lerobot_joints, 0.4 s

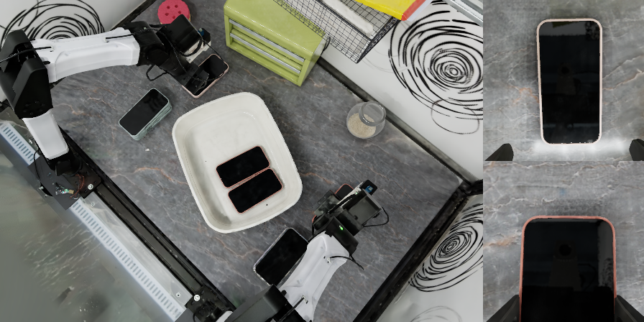R joints -5 105 65 -24 -1 -4, 424 -339 47, 45 -2 -89, -2 -100 1, 74. L joints -11 110 82 -43 -4 -12, 427 229 74, 32 0 -95, 0 -100 0, 93. Camera 187 -200 902, 18 17 -97, 68 -73 0
{"right_j1.pos": -5.1, "right_j2.pos": 104.9, "right_j3.pos": 65.5, "right_j4.pos": -23.6, "right_j5.pos": -1.3, "right_j6.pos": -3.8, "right_grip.pos": 79, "left_j1.pos": -11.0, "left_j2.pos": 110.0, "left_j3.pos": 81.7, "left_j4.pos": -43.4, "left_j5.pos": -3.7, "left_j6.pos": -11.7, "left_grip.pos": 99}

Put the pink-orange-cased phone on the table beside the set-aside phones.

{"right_j1.pos": -4.9, "right_j2.pos": 104.7, "right_j3.pos": 64.2, "right_j4.pos": -18.7, "right_j5.pos": -2.7, "right_j6.pos": -3.7, "right_grip.pos": 66, "left_j1.pos": -11.0, "left_j2.pos": 110.0, "left_j3.pos": 81.7, "left_j4.pos": -43.4, "left_j5.pos": -3.7, "left_j6.pos": -11.7, "left_grip.pos": 100}
